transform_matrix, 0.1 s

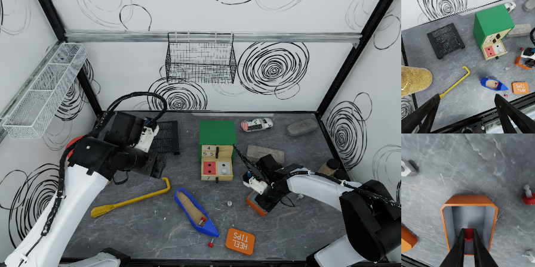R 237 -187 29, 7 8 -99, 70 -71 0, 15. L 262 206 287, 51 -19 -84, -35 -94 0, 93. Camera -117 58 861, 64 -1 -76, 0 -100 1
right matrix: 0.710 0.701 0.074 0.237 0.696 -0.714 0.077 -0.187 0.106 -0.003 -0.994 0.029; gripper: 0.015
left matrix: 0.787 -0.348 0.509 0.262 -0.292 -0.937 -0.189 0.206 0.543 0.000 -0.840 0.287; gripper: 0.093

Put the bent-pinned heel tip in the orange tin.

right matrix: 0.710 0.701 0.071 0.237 0.697 -0.713 0.075 -0.186 0.103 -0.004 -0.995 0.027; gripper: 0.007
